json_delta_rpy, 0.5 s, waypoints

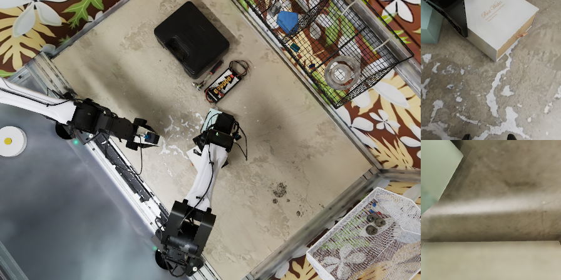R 291 -108 23, -18 2 -98, -14 -99 0, 91. L 183 36 81, 40 -60 -69, -83 -55 0, 29. Camera 278 -135 924, 6 7 -100, 77 -63 0

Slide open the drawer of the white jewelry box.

{"right": {"position": {"x": -27.4, "y": -32.3, "z": 13.8}, "rotation": {"roll": -0.6, "pitch": 0.1, "yaw": -17.5}, "grip": 0.95}, "left": {"position": {"x": -24.4, "y": -105.5, "z": -29.0}, "rotation": {"roll": -2.2, "pitch": -1.4, "yaw": 3.0}}}
